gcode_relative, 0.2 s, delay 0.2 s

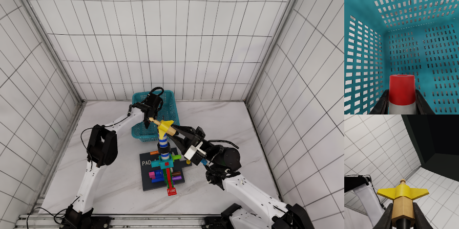R 204 -62 418, 23 84 49, 46 -53 71, 25. L 544 81 83, 58 16 -80, 3 -98 -17, 33. Camera -123 -60 886, 65 0 -76, 0 -100 0

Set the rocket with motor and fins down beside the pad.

T1 G91 G1 X7.1 Y11.8 Z2.6 A-0.7 B5.1 C3.0 S14.1
T2 G91 G1 X-1.8 Y3.1 Z29.4 A1.8 B-0.8 C-5.9 S21.8
